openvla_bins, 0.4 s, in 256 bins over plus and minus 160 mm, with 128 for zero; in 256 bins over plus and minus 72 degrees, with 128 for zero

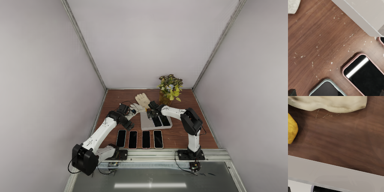R 96 185 962, -10 30 95, 96 -23 18, 94. L -128 232 795, 23 44 86, 71 53 -46, 94. Camera 893, -1 -65 -76

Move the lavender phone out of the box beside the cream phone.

128 128 128 128 128 128 254 128 128 128 128 128 128 254
